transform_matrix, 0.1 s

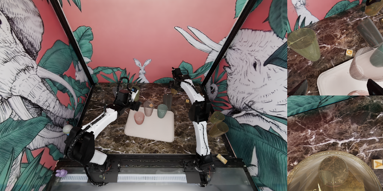R 566 -225 142, 48 -16 -86, -30 -95 1, 81. L 388 116 190, 68 -44 -58, -54 -84 0, 89. Camera -127 64 882, 63 -1 -77, 0 -100 1
right matrix: 0.824 -0.302 0.480 0.566 -0.258 -0.953 -0.158 -0.225 0.505 0.007 -0.863 0.142; gripper: 0.081
left matrix: 0.491 -0.544 0.681 0.388 -0.314 -0.839 -0.444 0.116 0.813 0.004 -0.583 0.190; gripper: 0.089

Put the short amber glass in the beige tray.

right matrix: 0.818 -0.289 0.497 0.523 -0.243 -0.957 -0.158 -0.216 0.521 0.008 -0.853 0.187; gripper: 0.075
left matrix: 0.615 -0.436 0.656 0.419 -0.293 -0.900 -0.323 0.132 0.732 0.006 -0.682 0.180; gripper: 0.091
